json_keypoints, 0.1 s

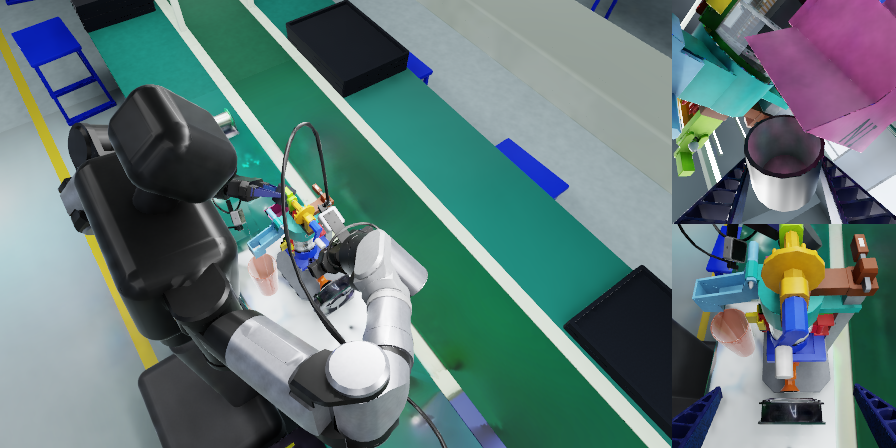R 287 -110 338, -6 71 -70, 100 8 0, 102. L 293 125 271, 65 -76 -1, 53 46 -71, 52. Camera 26 -536 1228, 29 45 -84, 83 -55 0
{"right": {"points": [293.5, -195.4, 422.7, 225.8, -115.3, 338.3, 347.5, -105.7, 338.1]}, "left": {"points": [215.1, 216.6, 271.5, 312.1, 141.9, 244.9, 273.5, 108.6, 296.4]}}

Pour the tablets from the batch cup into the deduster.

{"right": {"points": [293.6, -195.4, 423.0, 225.8, -115.3, 338.5, 347.9, -105.7, 338.4]}, "left": {"points": [220.0, 216.7, 279.0, 308.8, 136.9, 247.9, 284.7, 112.7, 293.8]}}
